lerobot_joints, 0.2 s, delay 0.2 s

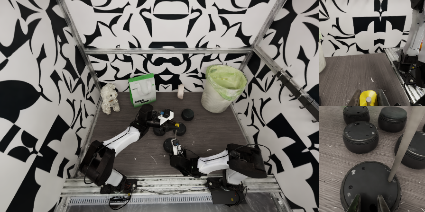R joints 76 94 30 19 49 35, 201 -13 57, 84 27 -48, 32 -95 2, 22. L joints -31 85 52 21 65 13, 240 -19 266, -13 -99 -10, -99 13 -3, 22. Camera -129 98 898, 63 -3 -78, -2 -100 2
{"right_j1.pos": 75.8, "right_j2.pos": 94.4, "right_j3.pos": 30.4, "right_j4.pos": 19.2, "right_j5.pos": 49.1, "right_j6.pos": 35.0, "right_grip.pos": 23, "left_j1.pos": -30.6, "left_j2.pos": 84.6, "left_j3.pos": 52.3, "left_j4.pos": 20.6, "left_j5.pos": 65.1, "left_j6.pos": 13.5, "left_grip.pos": 24}

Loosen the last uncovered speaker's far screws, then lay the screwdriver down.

{"right_j1.pos": 75.7, "right_j2.pos": 94.6, "right_j3.pos": 29.2, "right_j4.pos": 16.6, "right_j5.pos": 47.3, "right_j6.pos": 34.4, "right_grip.pos": 23, "left_j1.pos": -31.0, "left_j2.pos": 86.1, "left_j3.pos": 56.8, "left_j4.pos": 12.9, "left_j5.pos": 64.8, "left_j6.pos": 16.0, "left_grip.pos": 0}
